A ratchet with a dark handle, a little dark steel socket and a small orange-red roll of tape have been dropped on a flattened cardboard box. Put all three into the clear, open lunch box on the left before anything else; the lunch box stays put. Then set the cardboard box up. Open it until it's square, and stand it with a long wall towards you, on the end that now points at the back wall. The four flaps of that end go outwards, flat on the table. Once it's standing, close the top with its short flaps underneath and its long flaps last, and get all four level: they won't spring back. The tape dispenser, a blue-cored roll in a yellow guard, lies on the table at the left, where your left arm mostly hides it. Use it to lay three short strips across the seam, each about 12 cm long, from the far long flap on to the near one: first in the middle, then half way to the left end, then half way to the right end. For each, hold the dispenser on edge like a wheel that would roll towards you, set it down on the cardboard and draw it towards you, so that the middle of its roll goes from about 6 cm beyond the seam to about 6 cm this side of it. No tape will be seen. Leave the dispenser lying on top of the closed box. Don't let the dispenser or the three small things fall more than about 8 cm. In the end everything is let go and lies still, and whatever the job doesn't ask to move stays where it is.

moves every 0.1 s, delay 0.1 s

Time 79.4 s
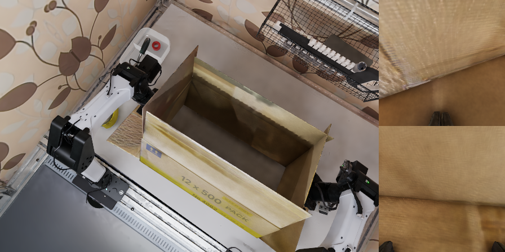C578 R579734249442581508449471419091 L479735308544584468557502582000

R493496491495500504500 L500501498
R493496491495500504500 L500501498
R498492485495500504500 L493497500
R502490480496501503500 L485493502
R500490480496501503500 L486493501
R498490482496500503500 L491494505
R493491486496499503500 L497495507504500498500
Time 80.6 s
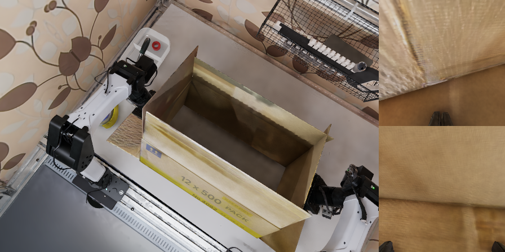C578 R581733246443582510447473419091 L475734306542583463557507582000

R491494489495499505500 L501497507505500498500
R491494489495500505500 L501498505504500499500
R491494489495500505500 L500498503
R490494490494500505500
R491494490494500505500
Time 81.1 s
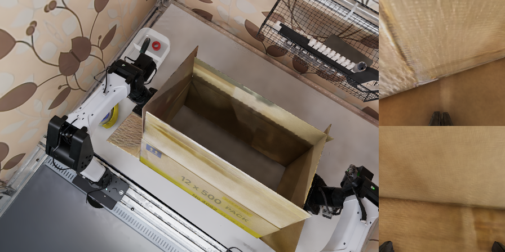C578 R581733246443582510448474419091 L476733308544583466557503582000

R491494490494500505500
R492494490494500505500
R491494490494500505500
R492494490494500505500
R491494490494500505500
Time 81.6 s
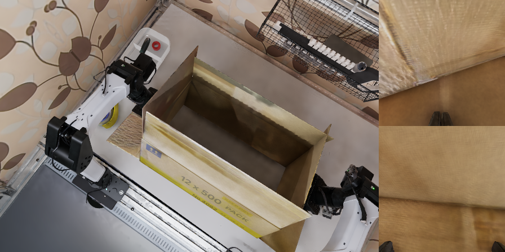C578 R581733246443582510448474419091 L476733308544584467557503582000

R492494490494500505500
R488487481502500502500 L494494493503500495500
R485480471511500500500 L489488487508500490500
R477471460524500495500 L482480477514501482500
R478465460537500490500 L481473470518502476500
R479469470543499486500 L486474468519503474500
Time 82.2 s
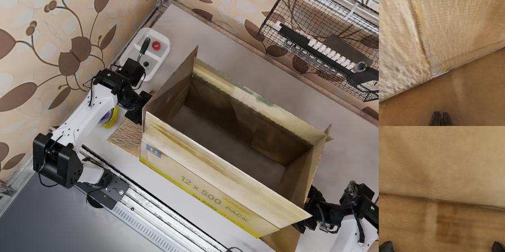C578 R572725231444580521446484417091 L469728302554581479555485582000

R485476483546498483500 L492477469518504474500
R495486499540497484500 L499484476514504478500
R503491507534497485500 L502489482510504482500
R512496515526497487500 L505494491505504487500
R517500518519497489500 L506498497502504491500
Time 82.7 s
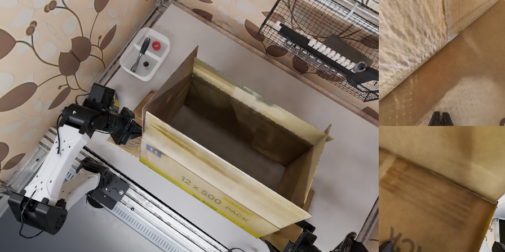C578 R562716220451572549444518419091 L465720292571570494549457576000

R520502519515497489500 L506500500500503494500
R521503519512498490500 L505502500499503496500
R521504518511499490500 L505503500499502497500
R521505518510500490500 L504503500499502497500
R521505517510500490500 L504503500499501497500
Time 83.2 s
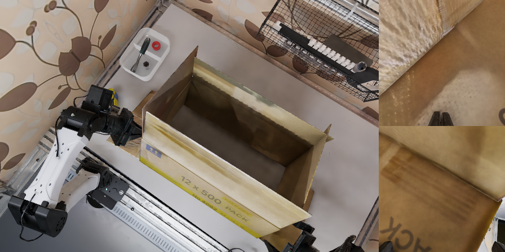C578 R561716221451570552446523419091 L465720292573568493549455575000

R521505515509500490500 L503501500
R519504513507500491500
R516503511506500491500
R513502509505500492500
R510501506504500494500
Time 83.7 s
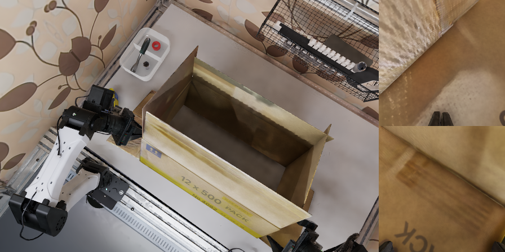C578 R565717223454569556448530420091 L466720292575566492548454574000

R507501504502500496500
R504500502
hold
hold
hold
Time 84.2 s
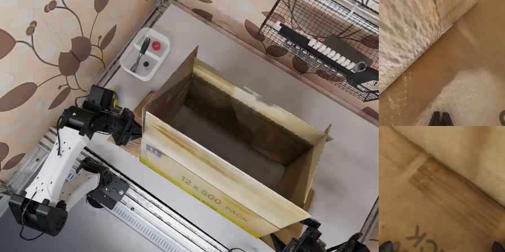C578 R567717225457570557449533421091 L466720292575566492548454574000

hold
R502506503502500498500
R504512507505500495500 L500501499499500501500
R499511510505500496500 L504500496
R494504511504501497500 L509500493
R491496511504501498500 L510500491499501500500
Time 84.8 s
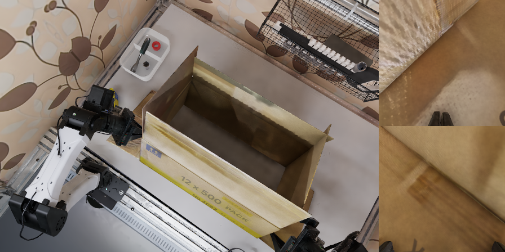C578 R567721226458569559450536421091 L467720291575566491549455575000

R490495509503501500500 L509499493
R489495506503501503500 L507496495499500499500
R488495505503500506500 L509495492498502497500
R482491505505499510500 L511492487495505493500
R476488507506498513500 L514488481494507490500
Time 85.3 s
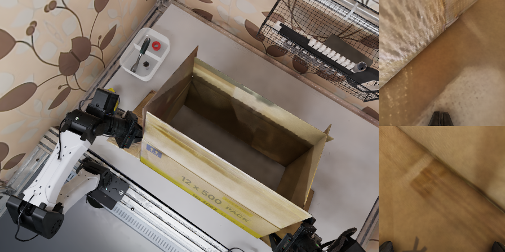C578 R565720228460569560450539422091 L469720290574567491548456576000

R477489509506497514500 L516489483493508490500
R478489511506497514500 L517491484493508490500
R481492514505497513500 L519493488493508491500
R484494517505497513500 L520496492493508493500
R487495522505497513500 L523495496494508492500
R489495525506497512500 L526496499494508492500
R489496528507496511500 L528497502495508492500
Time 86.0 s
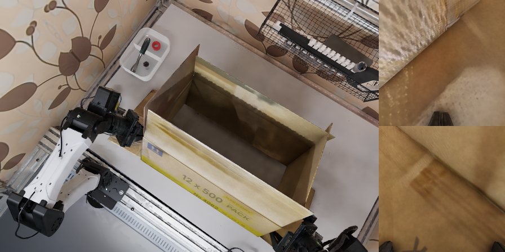C578 R566720230459569560450537422091 L470721292574567490548458577000

R500500500500500500500 L500500500500500500500
R500500500500500500500 L500500500
R497499501 L495500494
R497499501 L496498495
R497499501 L496498496
